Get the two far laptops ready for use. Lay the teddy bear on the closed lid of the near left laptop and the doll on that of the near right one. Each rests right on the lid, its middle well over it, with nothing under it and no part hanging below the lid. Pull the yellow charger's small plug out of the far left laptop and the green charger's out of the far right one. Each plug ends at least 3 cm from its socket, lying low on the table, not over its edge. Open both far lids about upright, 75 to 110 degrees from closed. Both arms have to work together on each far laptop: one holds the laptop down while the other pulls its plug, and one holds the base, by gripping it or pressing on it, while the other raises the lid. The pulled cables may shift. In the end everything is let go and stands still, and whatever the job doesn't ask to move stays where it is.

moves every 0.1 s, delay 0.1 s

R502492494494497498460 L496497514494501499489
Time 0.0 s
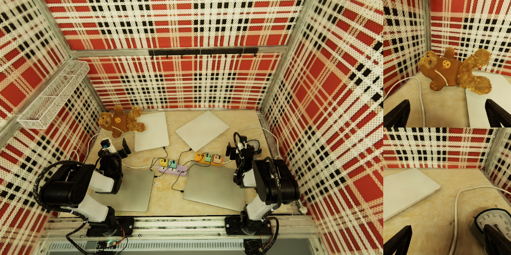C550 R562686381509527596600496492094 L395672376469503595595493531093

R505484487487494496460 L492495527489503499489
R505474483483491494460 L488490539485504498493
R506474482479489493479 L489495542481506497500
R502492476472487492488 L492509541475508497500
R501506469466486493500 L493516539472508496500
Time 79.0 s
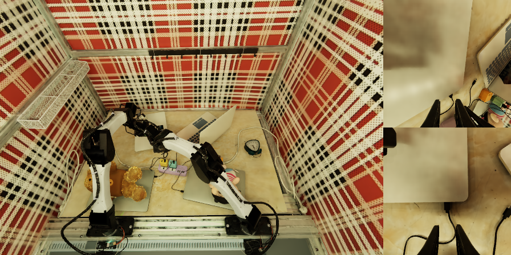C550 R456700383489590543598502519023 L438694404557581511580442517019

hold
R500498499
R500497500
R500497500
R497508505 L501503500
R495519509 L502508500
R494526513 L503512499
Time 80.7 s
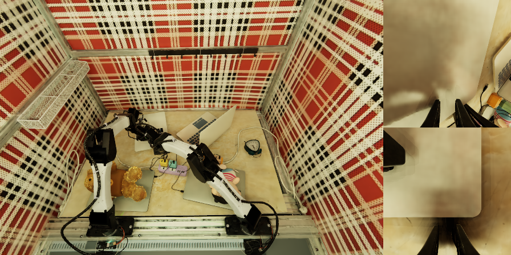C550 R454710386490590543598501521023 L438704403557581509579442518019

R499505505499501501476 L493525496497499507500
R498504505499501502491 L487532500498498510500
R497503504500500502493 L481541503499497513500
R498509494496499500493 L479543506500497514500
R499515484492497498493 L477545508501497515500
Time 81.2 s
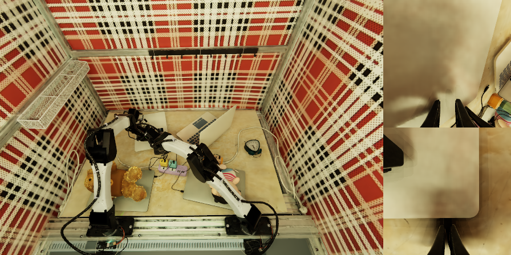C550 R455710386491590542598500520008 L438705403557581509579442518019

R501520475489496496493 L478545506500497515500
R502526465486495494492 L480545504499497514500
R504529460484494493493 L481545502498497514500
R506533456482494492492 L481545501498498514500
R506534454481494491492 L481545501498498514500
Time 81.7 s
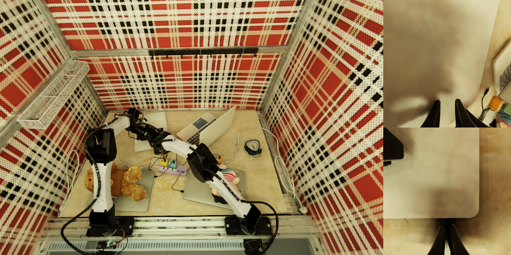C550 R455710386492591542598500520008 L438705405557582511580442517018

R506535452480493491492 L481545500497498514500
R505533455482494492492 L481545500497498514500
R505532458483494493492 L481545500497498514500
R504524460484496495493 L484541496496498512500
R504516462485498497492 L488537493495499510500
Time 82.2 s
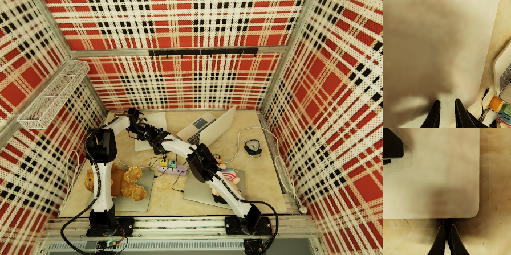C550 R455710386492591541598499520008 L438705405557582512580442516018

R503508464486500499492 L494527490495500507500
R503500466487501500493 L500517488495501503500
R503501466486500499493 L499515489495501503500
R503501466487499499493 L500513489495501502500
R503501467487498499493 L500510491496501502500
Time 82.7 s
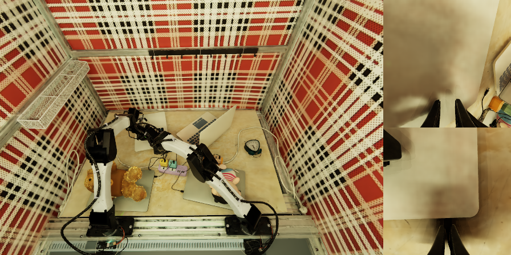C550 R454710386492591541598501517008 L438705405557582512580442516018

R503501466487498498493 L501507492497501501500
R503501466487498498493 L502505493
R503501467487498498492 L502505493
R503501467488497498493 L502506493
R504501468488497497492 L502506493
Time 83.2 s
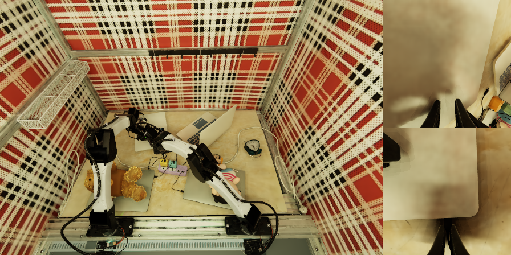C550 R454710386491591540599503516008 L438705405557581511580442517018

R504501470489497496492 L502506494
R505501471490496495492 L501506495
R505501472490496495492 L501506495
R506502473491496495492 L501506495
R506502474491496495492 L501506495
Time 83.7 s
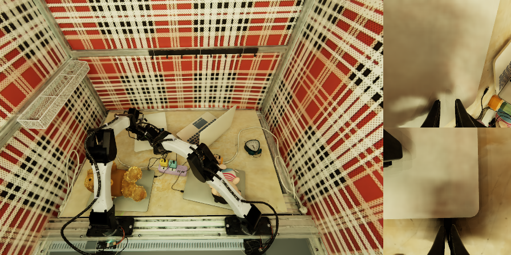C550 R454710385489592538599505515008 L438705404557581511580442517018

R507502475491496494492 L500506496
R507502476492496494492 L500505496
R507502476492496494492 L500505496
R507502476492496494492 L500505496
R507502476492496494492 L500505496
R507502476492496494492 L500505496
R507502476492496494492 L500505496
R507502476492496494492 L500505496
R507502476492496494493 L500505496
R507502476492496494492 L500505496
R507502476492496494493 L500505496
R500500500500500500493 L500500500500500500500
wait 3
R500500499500500500514
R500500499500500500514
R500500499500499500512
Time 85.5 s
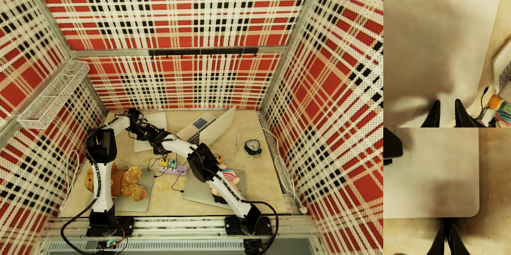C550 R453710383488593536599507516015 L438705404557581510579442517018

R504500506503501498500
R507500512504502498500
R506500513504502498500
R506499513506501498500
R506499513509500497500
R505499512510499497500
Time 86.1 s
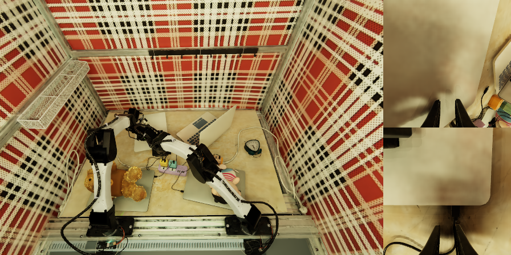C550 R452710380487593534598507517021 L438705404557581510579442517018

R504498512510499497500
R502498512509499497500
R502498512507500498500
R502498511506500499500
R501498511505501499500
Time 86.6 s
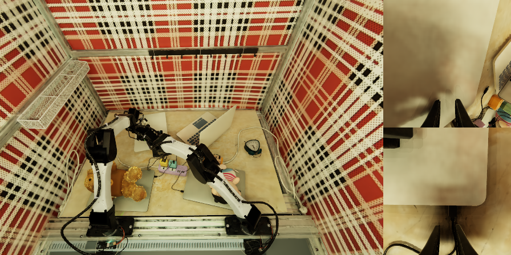C550 R453710381489592538598504520021 L438705404557581510579442517018

R501498511505501499500
R500498509504501500500
R499499507503500500500
R498499505
R498500503
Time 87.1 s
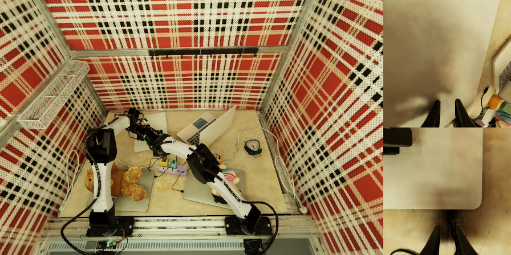C550 R454709383490590541598501520021 L438705404557581510579442517018

R498500502
R498501501
R498501501
R498501501
hold
hold
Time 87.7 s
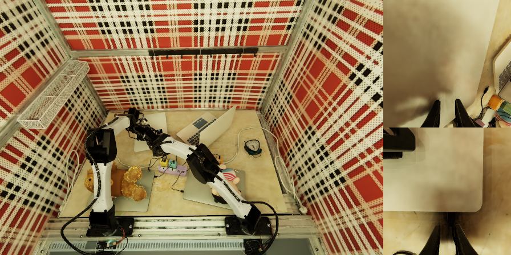C550 R453709383490590542598502520021 L438705404557581510579442517018

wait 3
R502501500
R504501502500501499500
R504502504
R504502506
R503503508
R503504508
R503504505
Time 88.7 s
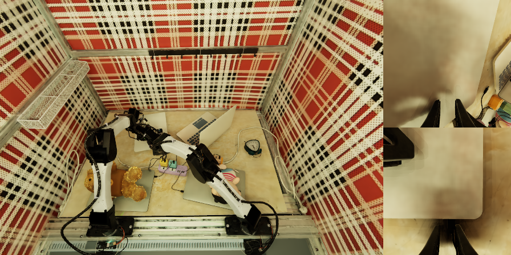C550 R453710385489590543598502519021 L438705404557581510579442517018

R504505503
R504505501
R504506500
R505506499
R505507498
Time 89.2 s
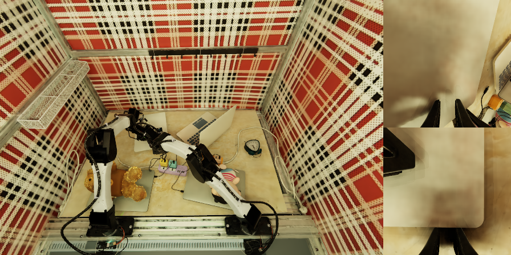C550 R452710387489589544598502519021 L438705404557581510579442517018

R505506498498500498479
R505506498498500498479
R501506498498500500491
R500506497498499500492
R500506497498499500492
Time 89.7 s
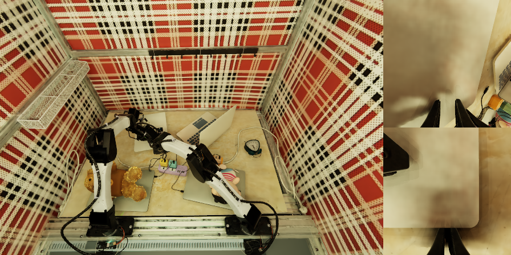C550 R453710388491589544598501519009 L438705404557581510580442517018

R500505497
R501505497
R501505498
R501505498
R501505498
R501505498
R501505498
R501505498
R501505498
R501505498
R501505498
R501504498
R500504495 L497508498498500502500
R499503491498499499492 L493516496496499504500
R498508481495498497492 L488525497496498507500
R499513471491496495492 L483534499496497510500
R501518462487495494492 L478540503498497513500
R502524452483494492492 L473546507499496515500
R502527446481493491492 L474546506498496515500
R502529441479492490492 L474546506498496515500
R502530440479492490492 L474545506498496515500
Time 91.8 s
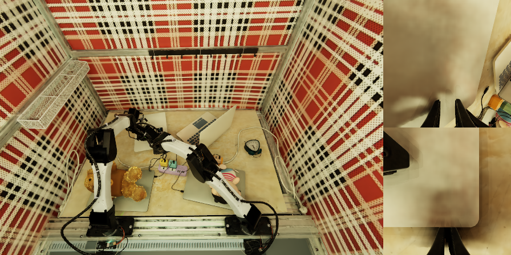C550 R453710387491590544598501519009 L438705404557581510580442517018

R502531439478492490492 L474545506498496515500
R502531438478492490492 L474545505498496515500
R502531436478492490492 L474545505498496515500
R503531435478492490492 L474545505498496515500
R503531435478492490492 L474545505498496515500
R503531435478491490492 L474545505498496515500
R503532435478491490492 L474545505498496515500
R503532435478491490492 L474545505498496515500
R503531435478492489492 L474545505498496515500
R503531435478492489492 L474545505498496515500
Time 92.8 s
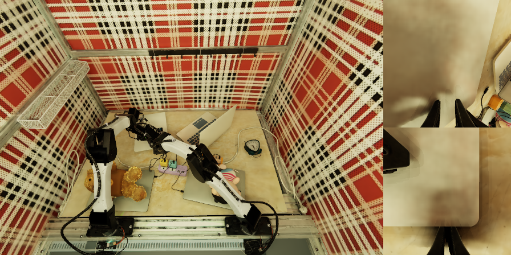C550 R453710387491590544598501519009 L438705404557581510580442517018

R503531435478492489492 L474545505498496515500
R503531435478491489492 L474545505498496515500
R503531435478491489492 L474545505498496515500
R503531435478491489492 L474545505498496515500
R503532434478492489492 L474545505498496515500
R503532433478492489492 L474545505498496515500
R503532434478492489492 L474545505498496515500
R503532434478491489492 L474545505498496515500
R503531434478491489492 L474545505498496515500
R503532433478491489492 L474545505498496515500
R503532434478492489492 L474545505498496515500
R503532434478492489492 L474545505498496515500
R503532434478492489492 L474545505498496515500
R503532434478491489492 L474545505498496515500
R503532434478491489492 L474545505498496515500
R503532434478491489492 L474545505498496515500
R503532434478492489492 L474545505498496515500
R503532434478492489492 L474545505498496515500
R500500500500500500492 L500500500500500500500
hold
R499501496 L499502500
R500502494 L499502501
R500502494 L499502502
R500505487496498497492 L495511499498499503500
R501509480493497496492 L492521496496499506500
R502515468489495494492 L486531497496498509500
R503521455484493491492 L480541499496497512500
R504526445480492489492 L476545504498496514500
R504531435477490488492 L471550509499496517500
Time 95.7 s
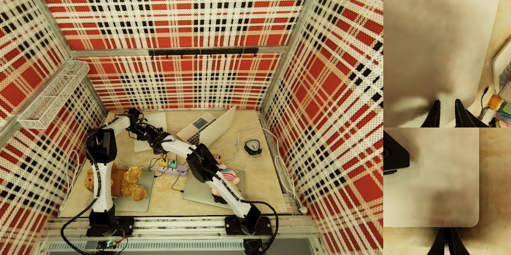C550 R453710387491590544598501519009 L438705404557581510580442517018

R504529434477490488492 L470550512501495517500
R504526434477490488492 L468549515502495518500
R504523433477490488492 L467549517503495518500
R504521433477490488492 L467549518504495518500
R502518440480491490492 L466548519505494518500
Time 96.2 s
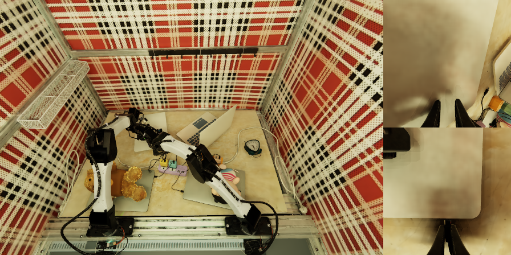C550 R453710383492592539598499522009 L438705405557581511580442516018

R509515453484494490492 L466548520505494517500
R514513464486496490492 L467548519504494517500
R515511467487497490492 L468548516503495517500
R515511467488497490492 L470547513502495516500
R515511470489497490492 L470547511501495516500
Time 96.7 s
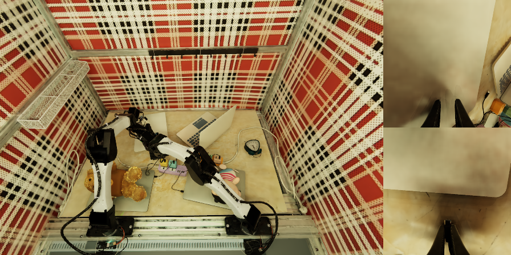C550 R450710377490594533596501527009 L438705407556582514581442514018

R515509482492501493492 L475544504498496514500
R515507490495504496492 L479541498495496512500
R515507491495504496492 L479541496494496512500
R514506495496506497492 L481536495494497510500
R513505498497506498492 L484532494494497508500
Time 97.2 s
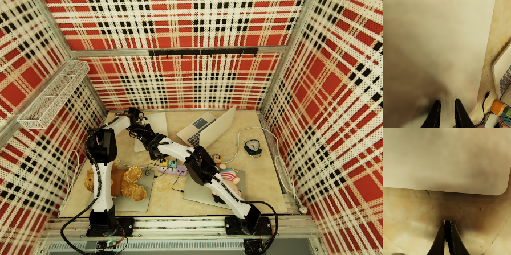C550 R450710376490594533596501526009 L438705407556582515581443514018

R513504500498507498492 L486529493494498507500
R514505500497506498492 L486528493494498507500
R513505500497505497492 L487525493494498506500
R513505499498505497492 L489522493495498505500
R513505499498504496492 L491520493495498504500
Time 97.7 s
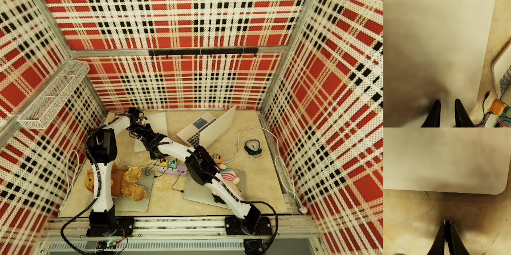C550 R450710376489594533597503524009 L438705407556582515581443514018

R513505499498504496492 L492517493495499504500
R513505499498504496492 L493515492495499503500
R513505499498504496492 L493515492495499503500
R513505499498504496492 L493515492495499503500
R513505499498504496492 L493515492495499503500
R513505499498504496492 L493515492495499503500
R513505499498504496492 L493515492495499503500
R513505499498504496492 L493515492495499503500
R513505499498504496492 L493515492495499503500
R513505499498503496492 L493515492495499503500
R513505499498503496492 L493515492495499503500
R513505499498503496492 L493515492495499503500
R513505499498503496492 L493515492495499503500
R513505499498503496492 L493516492495499503500
R513505499498503496492 L493515492495499503500
R519503501497499497492 L495501495497499502500
R524501502497494498492 L496486498499499501500
R529500504496490499492 L498472501501500501500
R527500504497492497492 L498471501
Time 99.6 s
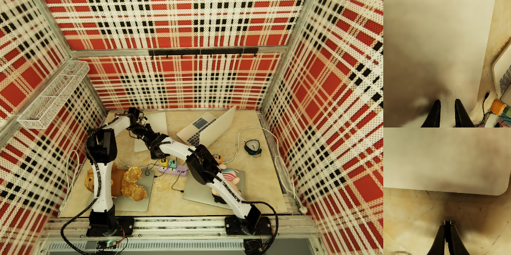C550 R450710376484594531596508527009 L438705407555582514581443514018

R533499505497488496492 L484470497501500504508
R538499505497484497492 L471468494502500506508
R536499503497487496492 L472468499504500505505
R538500503497487496492 L464470495504499506500
R536501500497484496492 L457471493504499507500
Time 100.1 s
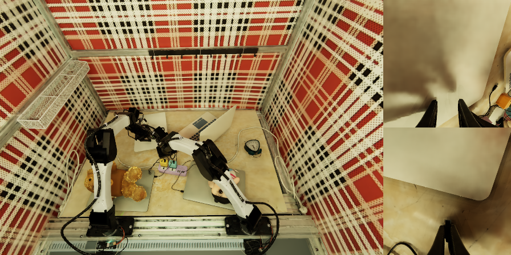C550 R458710379473594523589515544009 L434705401549587505586451516026

R534502496498486495492 L461471495505499506500
R529502497498491494492 L458472493505499507500
R523502497498496493492 L458474492505500507500
R520502496498499492492 L464473494506500506500
R521502496498501492518 L460474493505500507500
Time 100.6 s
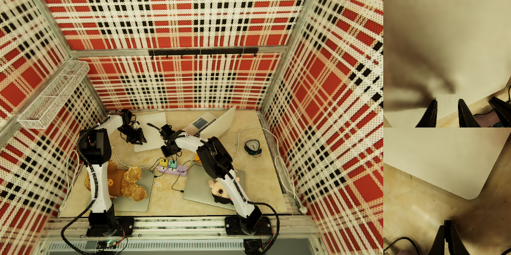C550 R461710379467593519581517555009 L422705395541591501590459517026

R521502496498502492518 L457475491506500508500
R521501497498502492515 L463475493506500507500
R521502498498503491500 L473475499506499504500
R519502497498503492500 L484475507508499502500
R515492497498503493500 L491476510508499500500
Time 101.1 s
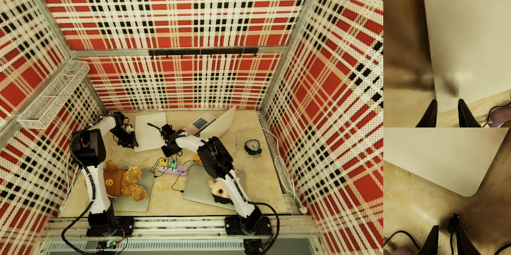C550 R462710379469593519581516556025 L411706389533594498593468517026

R512483497499502495500 L493477510508499500500
R509474498503495495500 L493479511508498499500
R504465500508488497500 L493481511508498499500
R495462509513483498500 L493484511509498499500
R485459518517479501500 L493487513509498499500
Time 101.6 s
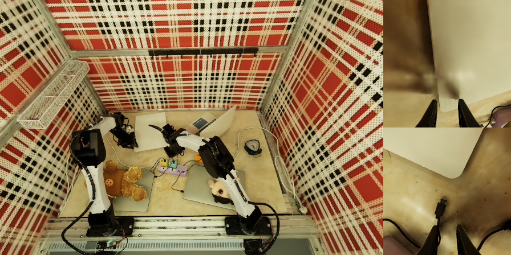C550 R469710377478596516580508559025 L411707388532595497593469517026

R477459527520477504500 L493488514509498499500
R471459534522476506500 L493488516510498499500
R469463537522476507500 L493491516510498499500
R467468539522476507500 L493494515509497499500
R467474538521476506500 L493496514508497499500
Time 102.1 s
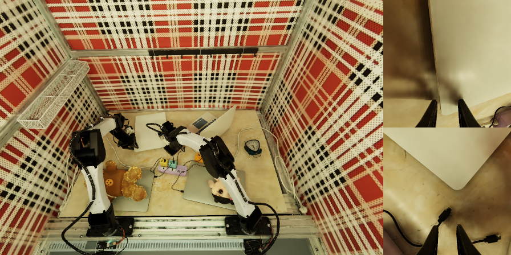C550 R467705382477595523562495578025 L411708387532595498593468516026

R468480535520478506500 L493498514508497499500
R471481529517481506500 L493499514507498500500
R472478526516484507500 L493499514507498500500
R471475525515486508500 L493499514507498500500
R471474525515487509500 L492499515507498500500
